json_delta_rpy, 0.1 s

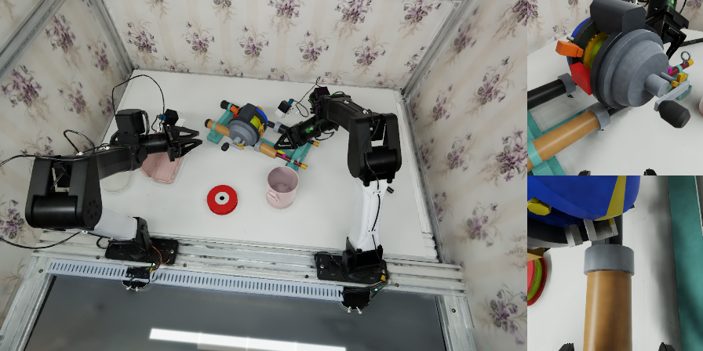R 371 -70 79, -15 77 -62, 76 -32 -57, 46. L 314 186 152, 44 -86 -25, -89 -46 1, 29. Camera -188 -47 839, 50 3 -87, 9 -100 2

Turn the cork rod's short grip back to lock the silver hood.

{"right": {"position": {"x": -1.9, "y": 2.0, "z": -3.3}, "rotation": {"roll": 0.0, "pitch": 0.8, "yaw": 0.3}, "grip": 0.54}, "left": {"grip": 0.33}}
